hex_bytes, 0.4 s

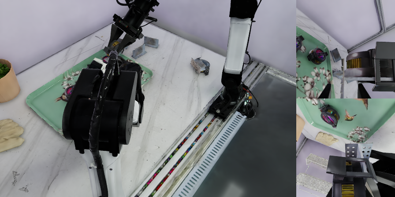R -106 437 611, -58 67 -47, 80 35 -48, 28. L -100 483 587, -35 7 93, 51 -82 25, 29. Camera 648, 1 75 66, 100 -1 0

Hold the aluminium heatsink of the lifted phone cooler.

800800800800800800FFF8008008008027FB7F1C68
